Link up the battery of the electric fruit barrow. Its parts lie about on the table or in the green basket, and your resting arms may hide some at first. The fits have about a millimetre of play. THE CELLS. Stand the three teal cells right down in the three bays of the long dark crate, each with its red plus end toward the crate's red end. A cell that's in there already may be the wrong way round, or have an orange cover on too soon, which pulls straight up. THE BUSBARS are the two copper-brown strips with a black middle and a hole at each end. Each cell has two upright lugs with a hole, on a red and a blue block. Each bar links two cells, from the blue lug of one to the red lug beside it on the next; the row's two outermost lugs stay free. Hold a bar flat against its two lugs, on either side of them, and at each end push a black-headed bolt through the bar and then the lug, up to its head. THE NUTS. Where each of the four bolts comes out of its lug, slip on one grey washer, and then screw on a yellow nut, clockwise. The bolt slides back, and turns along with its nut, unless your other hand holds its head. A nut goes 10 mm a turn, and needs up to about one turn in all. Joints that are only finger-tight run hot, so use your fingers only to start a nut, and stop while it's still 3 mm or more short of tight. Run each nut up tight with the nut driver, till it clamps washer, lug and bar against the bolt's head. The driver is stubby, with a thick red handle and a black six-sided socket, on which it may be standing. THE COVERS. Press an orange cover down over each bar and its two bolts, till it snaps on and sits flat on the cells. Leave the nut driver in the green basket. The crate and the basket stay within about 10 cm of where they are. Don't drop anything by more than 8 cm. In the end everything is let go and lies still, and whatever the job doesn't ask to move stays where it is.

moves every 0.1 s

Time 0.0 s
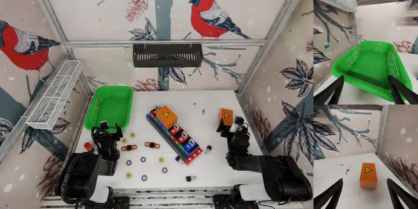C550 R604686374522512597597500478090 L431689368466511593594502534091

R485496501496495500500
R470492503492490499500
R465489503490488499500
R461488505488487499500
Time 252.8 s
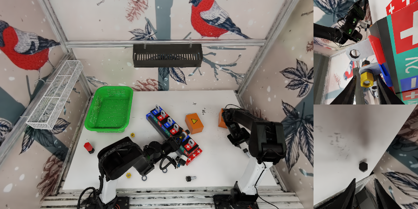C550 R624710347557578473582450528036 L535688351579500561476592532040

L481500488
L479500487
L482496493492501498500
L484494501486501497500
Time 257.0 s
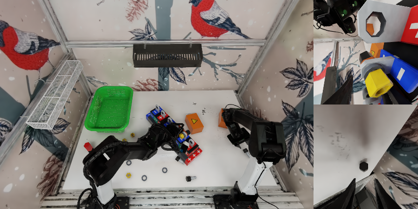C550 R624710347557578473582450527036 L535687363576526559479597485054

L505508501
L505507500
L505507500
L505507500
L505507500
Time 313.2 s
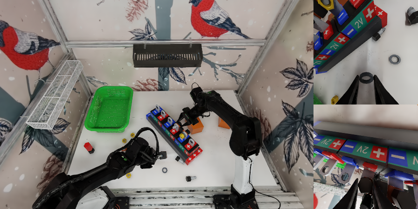C550 R531690369437576487554531421026 L500705333557570543515543411029

R497501498 L528464540518494470490
R496501498 L528461540519495470490
R496501498 L527458540520495469490
R496501498 L527454540521496468490
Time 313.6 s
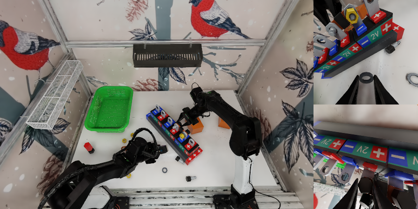C550 R531690369437576487554531421026 L506703342568551552529547416029

R497501498 L526451540522497468490
R497501498 L525448539523498467490
R496501498 L518451529520499474490
R496501498 L516450525520499475490
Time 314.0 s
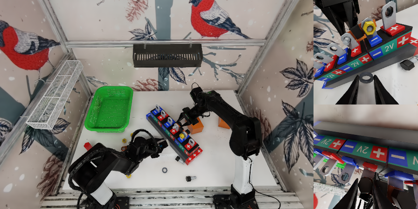C550 R531690369437576487554531421026 L512700351575531558541548422029

R496501498 L515448524520499476490
R496501498 L514456524517499479490
R496501498 L513461521514499483490
R497501498 L512461517513499487490
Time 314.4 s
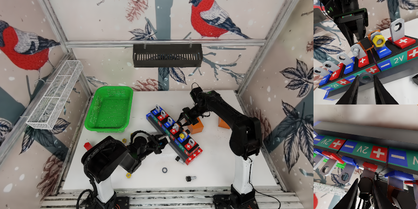C550 R531690369437576487554531421026 L516696355578515560547549427029

R497501498 L512466514510499490490
R496501498 L509474511508499492490
R496501498 L508480511506499494490
R497501498 L508484511505498495490
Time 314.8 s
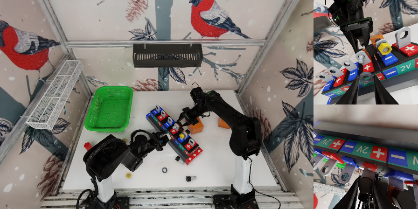C550 R531690369437576487554531421026 L517692358579510561549550429029

R497501498 L510483512505498495490
R496501498 L510484511504498495490
R496501498 L507486509504498495490
R496501498 L504487508503498496490
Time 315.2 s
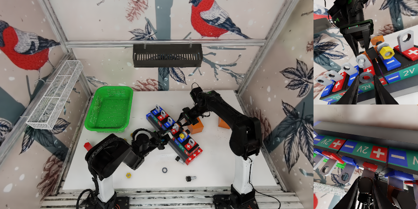C550 R531690369437576487554531421026 L519691359579509560549551429029

R496501498 L503488507503498496490
R497501498 L503487507504498496490
R496501498 L503487507504498496490
R496501498 L503487507504498496490
